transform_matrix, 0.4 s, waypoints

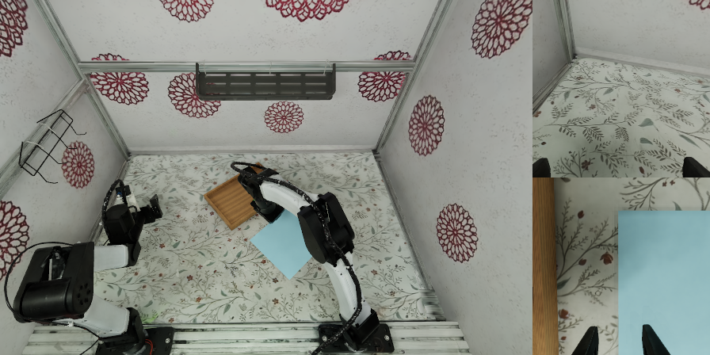R 382 -78 51, 20 -16 -97, -71 -70 -3, 33. L 399 363 121, 94 15 -29, 18 -98 9, 92. Camera -134 -55 875, 64 -1 -77, -1 -100 0
right matrix: 0.673 -0.711 0.205 0.382 -0.693 -0.702 -0.162 -0.078 0.259 -0.033 -0.965 0.051; gripper: 0.033
left matrix: 0.272 0.183 0.945 0.399 0.137 -0.979 0.150 0.363 0.952 0.089 -0.292 0.121; gripper: 0.092

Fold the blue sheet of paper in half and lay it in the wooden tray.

right matrix: 0.675 -0.717 0.175 0.372 -0.692 -0.697 -0.189 -0.081 0.257 0.007 -0.966 -0.005; gripper: 0.034
left matrix: 0.272 0.183 0.945 0.399 0.137 -0.979 0.150 0.363 0.953 0.089 -0.291 0.121
